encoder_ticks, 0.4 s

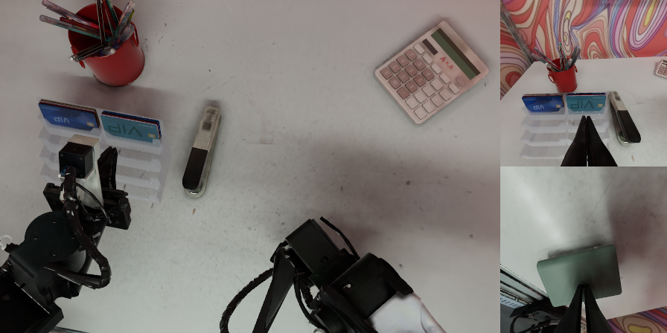R joints 49 92 55 -59 7 -17, 170 -136 56, 2 -14 -99, 92 -39 8, 6. L joints -29 54 14 18 -26 -9, 298 225 145, 93 -1 -35, -2 -100 -2, 0. Camera 158 -5 817, 23 6 -97, 18 -98 -1
2607,3090,2675,1381,2128,1850,6,1721,2666,2210,2250,1755,1949,0

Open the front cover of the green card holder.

2609,3101,2672,1359,2142,1859,20,1721,2666,2210,2250,1755,1949,0
